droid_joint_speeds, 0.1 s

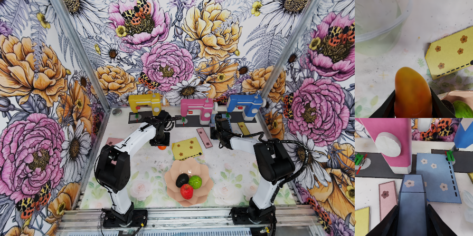R joints 18 105 57 5 14 10, 462 -188 82, 76 1 -65, 3 -100 2, 49. L joints -26 102 83 -58 -1 -23, 341 140 124, 20 -8 -98, -7 -100 6, 50. Camera -136 68 912, 64 -2 -76, -2 -100 0

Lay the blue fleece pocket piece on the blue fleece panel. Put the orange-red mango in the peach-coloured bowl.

[-0.36, -0.04, -0.10, 0.11, -0.19, -0.16, 0.54, -0.38, 0.02, 0.07, -0.10, 0.02, -0.18, 0.52]
